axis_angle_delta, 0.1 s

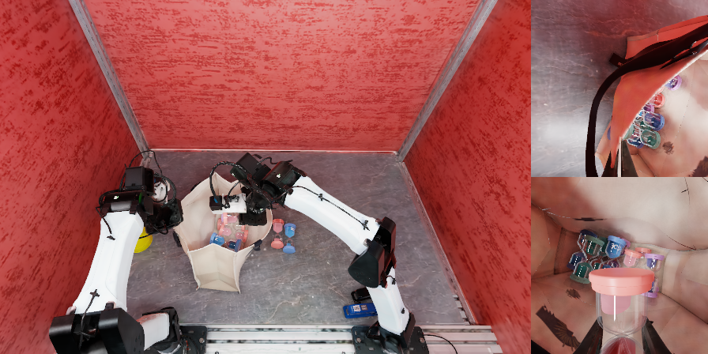R 280 111 217, 12 41 -90, 98 9 17, 34. L 278 294 206, 41 -24 -88, 20 -92 34, 2. Camera -120 58 888, 63 -2 -77, 0 -100 2

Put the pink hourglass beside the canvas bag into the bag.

right position: 1.6 2.5 -4.2; rotation: -0.14 -0.09 -0.99 6.2; gripper: 3.0
left position: 0.0 0.0 0.0; gripper: 0.0
